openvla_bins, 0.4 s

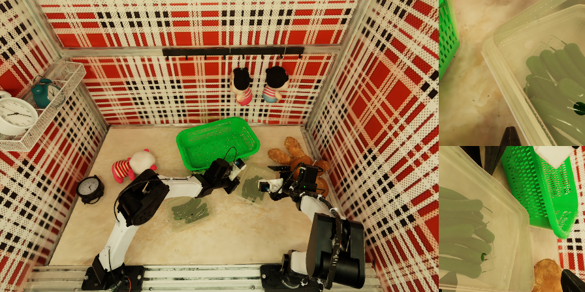R 211 134 887, -50 -18 85, 8 -98 -16, 92. L 84 150 964, 66 4 75, 56 63 -53, 0. Camera 877, -1 -64 -77

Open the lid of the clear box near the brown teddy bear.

104 89 99 129 128 128 245 125 127 126 128 127 127 0
